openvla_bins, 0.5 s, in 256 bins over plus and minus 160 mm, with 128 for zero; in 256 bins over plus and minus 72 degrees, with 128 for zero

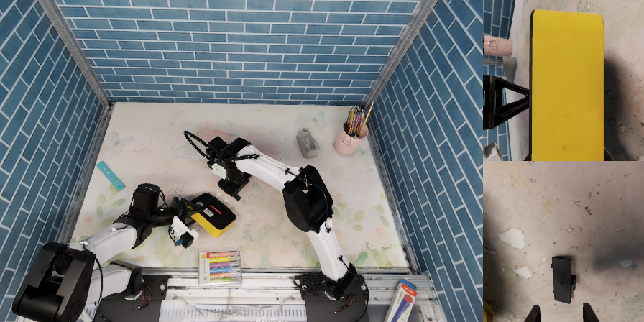R -23 105 949, -2 53 85, 65 -63 41, 31. L -143 173 883, 82 2 57, -35 81 48, 41. Camera 909, 2 -52 -85

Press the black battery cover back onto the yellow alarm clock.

127 133 136 128 128 128 87 128 128 128 128 128 128 0
